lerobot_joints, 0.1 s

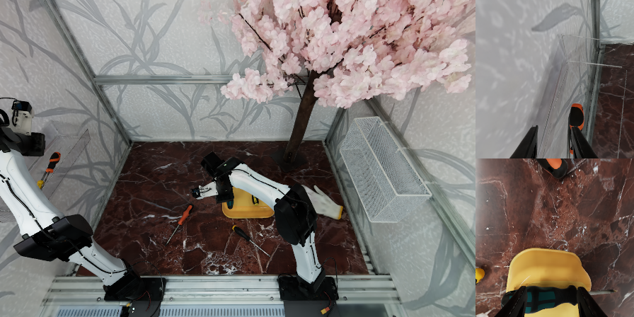R joints 45 115 99 -58 2 -59, 321 12 121, 20 17 -96, 94 23 24, 50. L joints 41 101 137 -76 4 34, 326 573 424, 62 45 -64, 25 -89 -39, 34. Camera -125 -60 888, 64 0 -77, 0 -100 0
{"right_j1.pos": 45.3, "right_j2.pos": 115.1, "right_j3.pos": 99.4, "right_j4.pos": -58.4, "right_j5.pos": 1.7, "right_j6.pos": -59.0, "right_grip.pos": 52, "left_j1.pos": 41.3, "left_j2.pos": 100.9, "left_j3.pos": 137.1, "left_j4.pos": -75.7, "left_j5.pos": 3.9, "left_j6.pos": 33.5, "left_grip.pos": 36}

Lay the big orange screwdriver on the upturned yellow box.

{"right_j1.pos": 49.6, "right_j2.pos": 120.8, "right_j3.pos": 106.7, "right_j4.pos": -58.2, "right_j5.pos": 1.2, "right_j6.pos": -69.6, "right_grip.pos": 53, "left_j1.pos": 41.3, "left_j2.pos": 100.9, "left_j3.pos": 137.2, "left_j4.pos": -75.7, "left_j5.pos": 4.0, "left_j6.pos": 33.5, "left_grip.pos": 37}
